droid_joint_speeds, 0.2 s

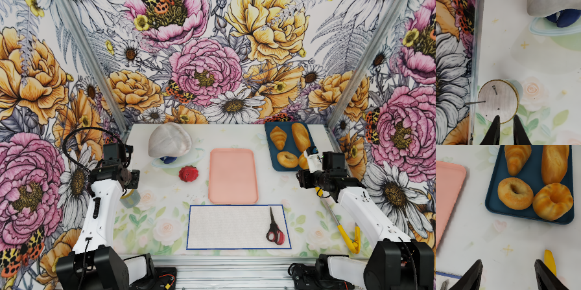R joints -2 72 47 -25 -8 -9, 339 -295 139, 66 11 -75, 17 -99 0, 59. L joints 13 72 62 -49 -9 16, 297 398 183, 46 25 -85, 5 -96 -26, 16. Camera -131 53 886, 65 0 -76, 0 -100 -1

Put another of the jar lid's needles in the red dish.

[0.00, 0.00, 0.00, 0.00, 0.00, 0.00, 0.36, 0.14, -0.02, -0.07, 0.10, 0.08, 0.09, 0.82]
